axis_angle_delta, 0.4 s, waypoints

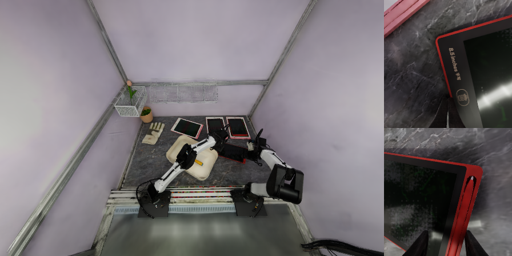R 266 -355 55, 34 11 -93, -22 -96 -19, 45. L 360 -167 14, 21 -27 -94, -64 -76 8, 0. Camera -110 62 879, 63 -1 -78, -1 -100 0

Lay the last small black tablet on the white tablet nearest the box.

right position: 0.6 1.6 1.4; rotation: 0.00 -1.00 0.00 18.2; gripper: 4.4
left position: -1.7 -0.3 -2.4; rotation: 0.26 0.83 -0.50 3.9
